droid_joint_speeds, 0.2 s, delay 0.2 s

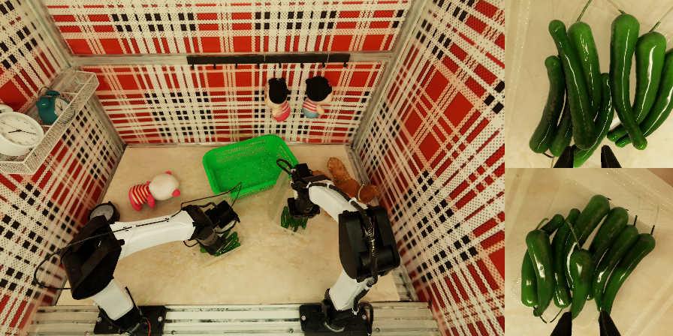R joints 13 97 64 -48 4 8, 325 -239 68, 17 -2 -99, 6 -100 3, 24. L joints -51 98 62 -46 -11 -5, 227 78 55, 21 2 -98, -69 -71 -16, 23. Camera -122 -65 877, 64 0 -77, -1 -100 -1

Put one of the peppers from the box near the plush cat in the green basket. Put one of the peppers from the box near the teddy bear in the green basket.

[0.00, 0.11, -0.14, 0.26, 0.00, 0.01, 0.77, 0.03, 0.08, -0.17, 0.26, 0.00, 0.03, 0.77]
